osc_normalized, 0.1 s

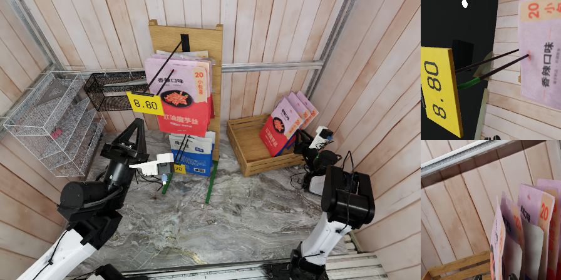R 463 -427 229, 99 6 16, 11 -94 -33, 19. L 259 134 528, 72 -39 57, 57 -14 -81, 2. Camera -94 -9 858, 66 -4 -75, -8 -100 -1

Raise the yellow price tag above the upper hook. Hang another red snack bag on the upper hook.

[0.003, 0.003, 0.002, 0.000, 0.000, 0.000, 0.59, 0.010, -0.007, 0.009, 0.000, 0.000, 0.000, 0.96]
